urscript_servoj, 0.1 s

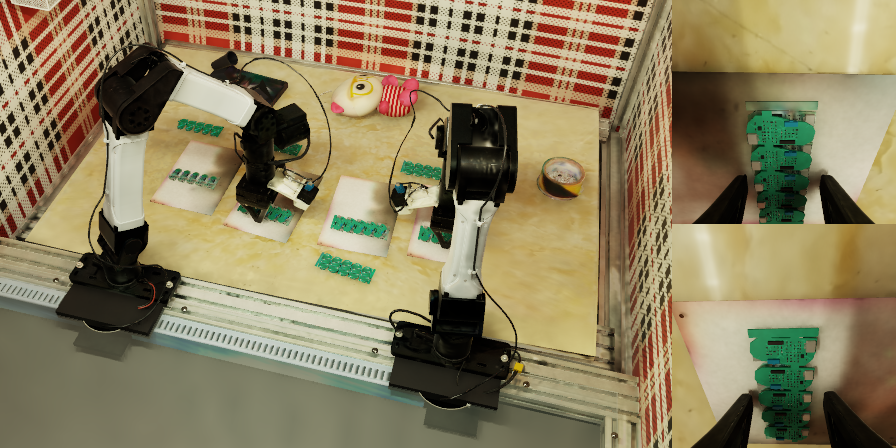R joints 10 97 54 -47 0 -81, 265 -259 20, -1 -1 -100, 100 2 -1, 50. L joints -39 104 62 -48 0 56, 239 114 20, -1 1 -100, -100 9 1, 51. Camera -705 -290 1068, 66 18 -73, 26 -97 0
servoj([0.1692, 1.6881, 0.9396, -0.8219, 0.0069, -1.4163]) # right
rq_move(109) # right
servoj([-0.6816, 1.8179, 1.0822, -0.8341, -0.0051, 0.9859]) # left
rq_move(108) # left

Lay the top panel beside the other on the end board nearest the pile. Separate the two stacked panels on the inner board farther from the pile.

servoj([0.1690, 1.6872, 0.9347, -0.8185, 0.0070, -1.4165]) # right
rq_move(124) # right
servoj([-0.6796, 1.8196, 1.0847, -0.8338, -0.0050, 0.9878]) # left
rq_move(125) # left
